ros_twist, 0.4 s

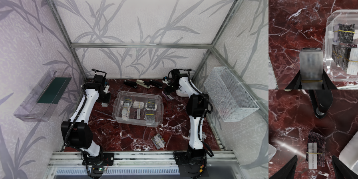R 510 -245 81, 24 12 -96, 53 -85 3, 74. L 343 274 187, 30 -4 -95, -14 -99 0, 36. Camera -120 76 883, 63 -1 -77, -1 -100 1

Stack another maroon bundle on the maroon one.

right_twist: {linear: {x: 0.000, y: -0.002, z: -0.008}, angular: {x: 0.01, y: 0.01, z: 0.01}}
right_gripper: {position: 0.074}
left_twist: {linear: {x: 0.000, y: 0.000, z: 0.000}, angular: {x: 0.00, y: 0.00, z: 0.00}}
left_gripper: {position: 0.023}
